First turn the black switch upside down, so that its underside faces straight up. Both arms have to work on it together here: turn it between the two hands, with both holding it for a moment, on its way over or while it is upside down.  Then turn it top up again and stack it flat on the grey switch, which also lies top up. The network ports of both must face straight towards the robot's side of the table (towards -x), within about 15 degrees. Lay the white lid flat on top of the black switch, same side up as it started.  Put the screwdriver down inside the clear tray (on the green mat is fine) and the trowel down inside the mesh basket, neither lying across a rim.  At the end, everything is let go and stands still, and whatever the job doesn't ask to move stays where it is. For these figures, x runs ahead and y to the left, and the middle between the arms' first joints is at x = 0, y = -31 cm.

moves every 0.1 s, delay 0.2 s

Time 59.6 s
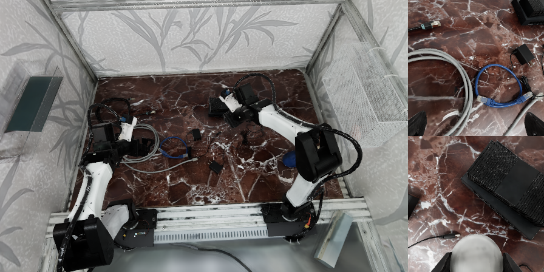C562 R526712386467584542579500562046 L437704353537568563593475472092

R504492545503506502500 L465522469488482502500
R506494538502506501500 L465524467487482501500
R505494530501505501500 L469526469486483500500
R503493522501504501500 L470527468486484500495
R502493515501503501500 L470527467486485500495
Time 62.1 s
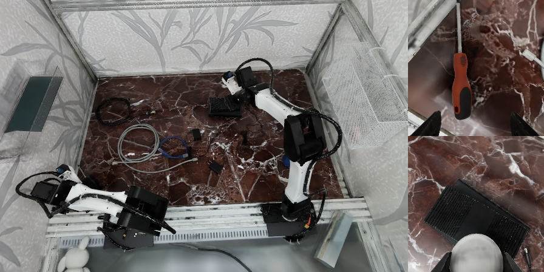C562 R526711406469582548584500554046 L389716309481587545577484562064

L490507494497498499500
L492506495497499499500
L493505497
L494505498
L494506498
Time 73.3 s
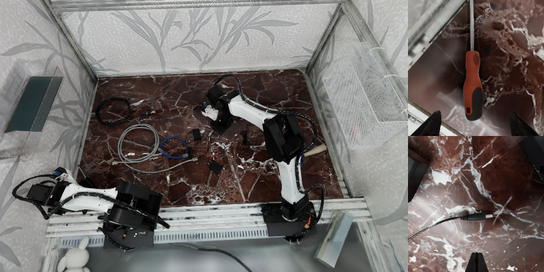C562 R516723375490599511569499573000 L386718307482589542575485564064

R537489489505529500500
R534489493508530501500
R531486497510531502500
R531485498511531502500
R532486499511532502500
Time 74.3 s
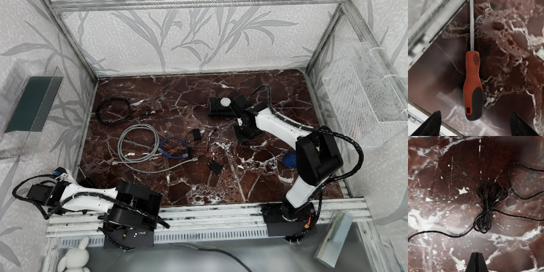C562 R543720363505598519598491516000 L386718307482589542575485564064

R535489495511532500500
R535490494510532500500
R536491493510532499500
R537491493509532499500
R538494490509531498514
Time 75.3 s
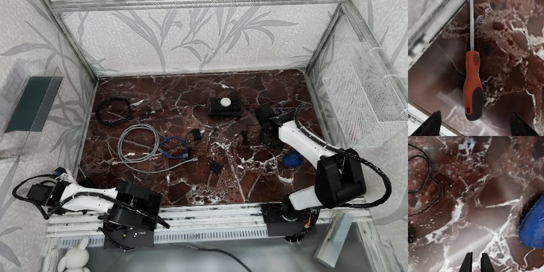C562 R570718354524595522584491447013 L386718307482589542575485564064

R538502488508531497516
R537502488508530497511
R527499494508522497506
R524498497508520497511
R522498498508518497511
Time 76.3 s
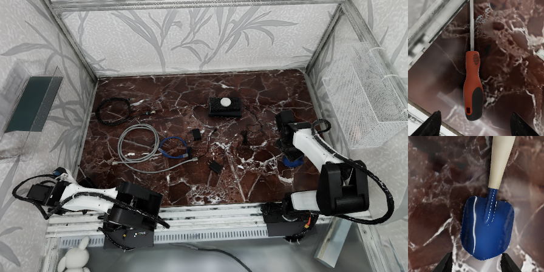C562 R589722346535593512547494412048 L386718307482589542575485564064

R515497500506510497500
R514498500505510497500
R513497500505509497500
R512496501505508497500
R510497501504506496500
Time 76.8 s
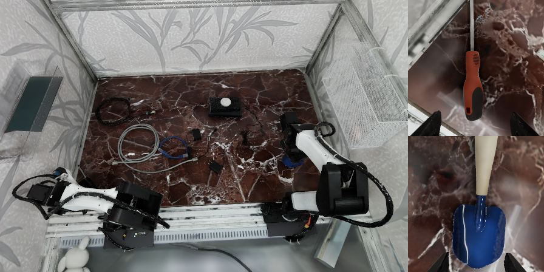C562 R592723345536593511539496408052 L386718307482589542575485564064

R508496502504505496500
R507496502504504497500
R506496502504504497500
R506496502504503497500
R505496502503503497500
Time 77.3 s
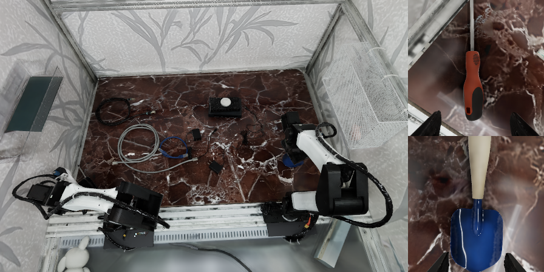C562 R593723344537592511536496407052 L386718307482589542575485564064

R504497502502502498500
R503499501
hold
hold
hold
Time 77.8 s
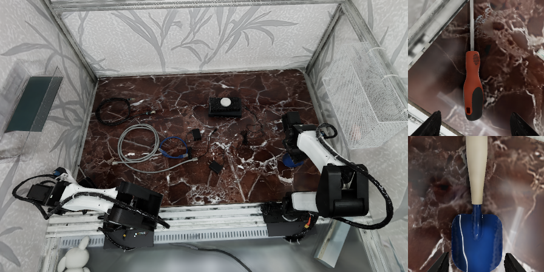C562 R595722345540591512533498406052 L386718307482589542575485564064

hold
R504503502500499499500
R508506503
R519514506501499496500
R525520509501498494500
R520517509500497495500
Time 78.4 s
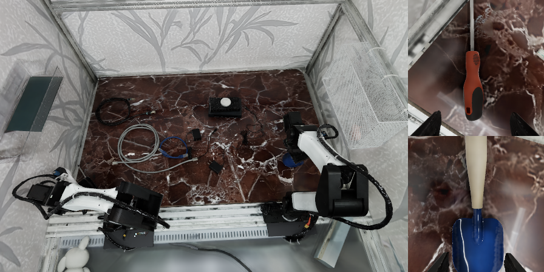C562 R597723345541590513531499405052 L386718307482589542575485564064

R519514513502496495500
R518511515503495495500
R518512513502496495500
R516512511501496495500
R513509511501496496500
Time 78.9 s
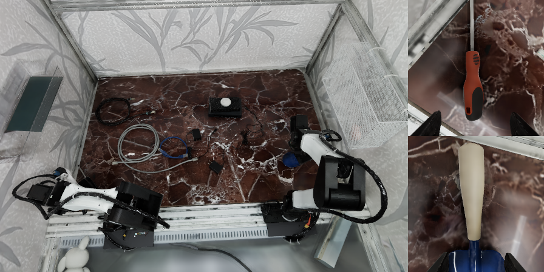C562 R605730347546588514531499405052 L386718307482589542575485564064

R512508510501497497500
R510507509501497497500
R508507507500497497500
R505505505500497498500
R506505505
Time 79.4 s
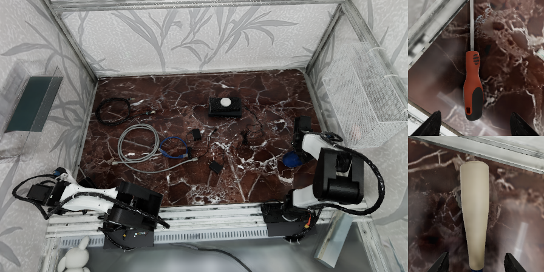C562 R609732350549586516532499405052 L386718307482589542575485564064

R507506505500498498500
R506507504
R504506503
R502503503
R501502503
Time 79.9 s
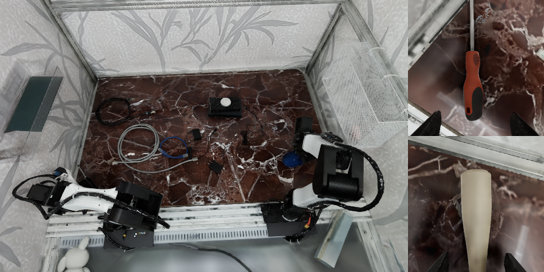C562 R611734351550585516532499405052 L386718307482589542575485564064

R500503502
R500503502
R500502502
hold
hold
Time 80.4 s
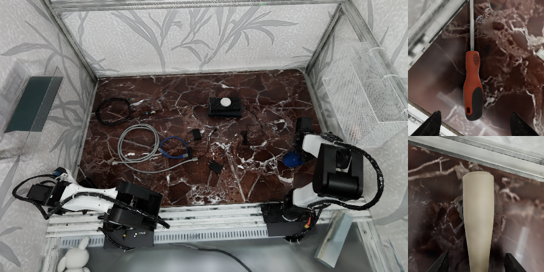C562 R612734351550585517533499406052 L386718307482589542575485564064

hold
R500500500500500500460
R500500500500500500460
R500500500500500500467
R500500500500500500481
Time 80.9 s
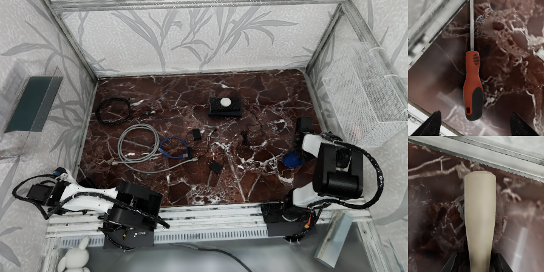C562 R612734352550585517534498406019 L386718307482589542575485564064

R500500500500500500482
R500500500500500500482
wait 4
R499499500
R498499500
R494496500
R490493499
R481490499
R474488499
R472485501502501500490
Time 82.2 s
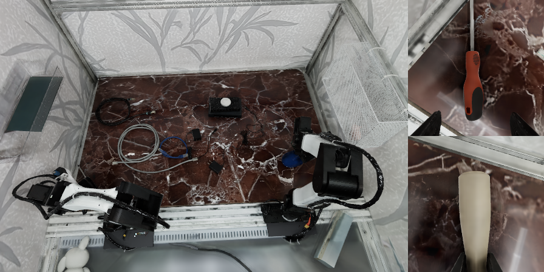C562 R609734351550585516536497407019 L386718307482589542575485564064

R473483502503501500490
R481484502503496500490
R489486501502491500490
R496488501502485500490
R498493499500479500490
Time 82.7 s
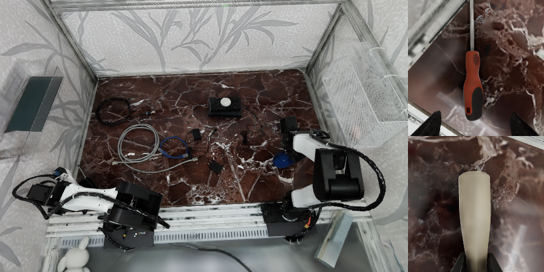C562 R600731351549585521541498409019 L386718307482589542575485564064

R498496500500475501490
R498496505500472501490
R496495509501470502490
R494494511502469502490
R494494512502468503490
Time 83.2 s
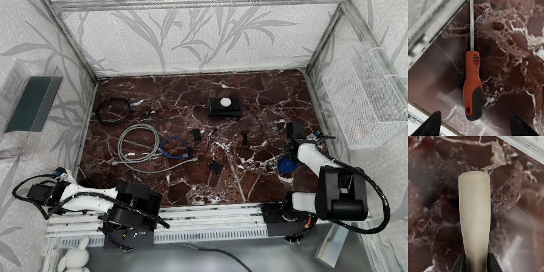C562 R601730349543585531563496423019 L386718307482589542575485564064

R493494512503467503490
R492494513503467503490
R491493513504466502490
R490492513504466502490
R490492513505466502490
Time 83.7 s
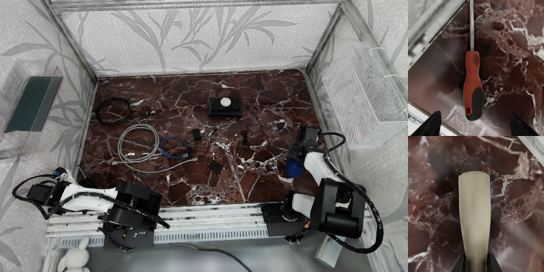C562 R602730349530586540585496447019 L386718307482589542575485564064

R490494513505469503490
R490497513506473503490
R489501513506479502490
R489504512506485502490
R491504511506490502490
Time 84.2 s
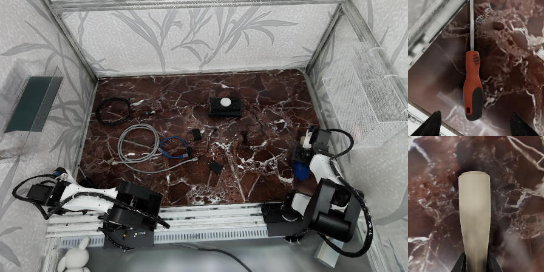C562 R602730349516587546596496473019 L386718307482589542575485564064

R493502512507493502490
R495501513507495502490
R496501513507496502490
R496498512507497503490
R495497511506497503490
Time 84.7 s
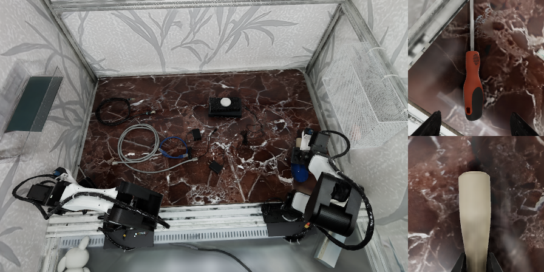C562 R601735350513587547598496479019 L386718307482589542575485564064

R494499508505497503490
R494499507505497503490
R493499506504497503490
R493499505503497504490
R493499504503497504490
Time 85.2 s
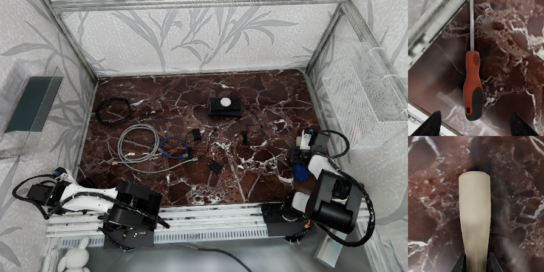C562 R602734351514586550598496479019 L386718307482589542575485564064

R493499504503497504490
R493499504503498504490
R494500503502498503490
R496500502
R498500501
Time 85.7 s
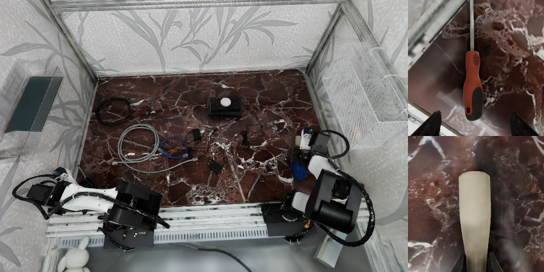C562 R600734352511585552598499481019 L386718307482589542575485564064

hold
hold
R501500499500501500536
R501500499500501500536
R501500499500501500527
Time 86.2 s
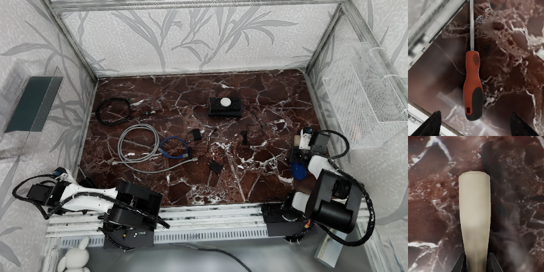C562 R600734352509585552598500482026 L386718307482589542575485564064

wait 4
R501498501
R501497501
R501492501
R501487501499500499500
R502481505496500499500
R503476510494500499500
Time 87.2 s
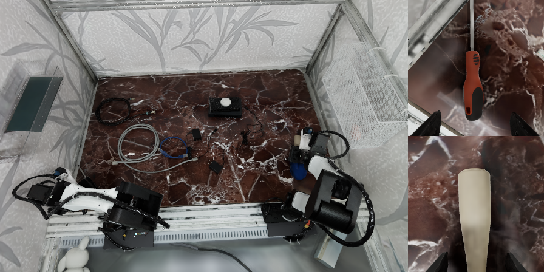C562 R599734352509585552598501482054 L386718307482589542575485564064

R504475516488502498500
R502480516482502498500
R501484516476502499500
R503485513474503498500
R503485511472504498500
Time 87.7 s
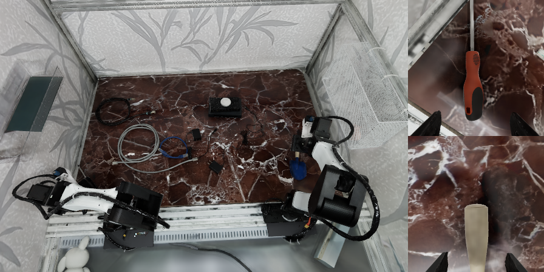C562 R600724361510590542598497482054 L386718307482589542575485564064

R502486508471504498500
R502488503473503498500
R501490498475503498500
R500494490480502498500
R499496487484501498500
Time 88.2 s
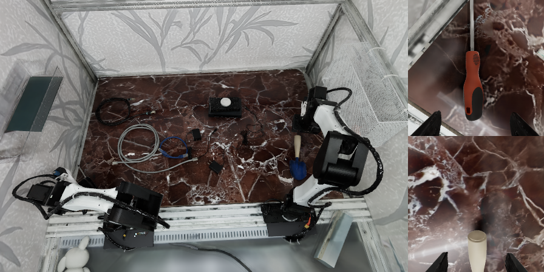C562 R602717373513598518598491481054 L386718307482589542575485564064

R498499485488501498500
R499499488491500498500
R499499492493500498500
R499498494495500498500
R500498495495500498500
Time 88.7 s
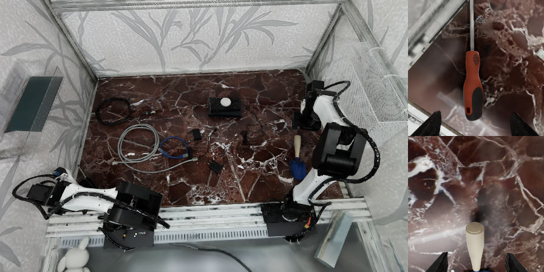C562 R602717371513599508597488481054 L386718307482589542575485564064

R500499496496499499500
R500500497
R500500498
hold
hold
